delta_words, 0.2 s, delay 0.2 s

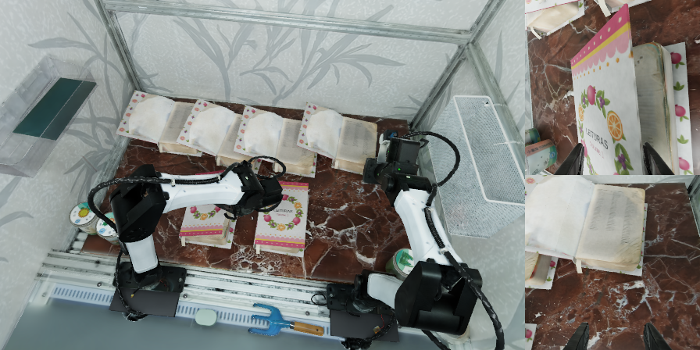R 350 728 493, 9 72 69, 99 0 -13, 44. L -105 796 427, -42 76 50, 82 55 -16, 45. Camera 918, 2 84 54, 100 -2 0

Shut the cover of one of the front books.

R right 0 tipaway 0 open 1 L right 3 down 16 away 5 tipaway 9 tipleft 13 close 1
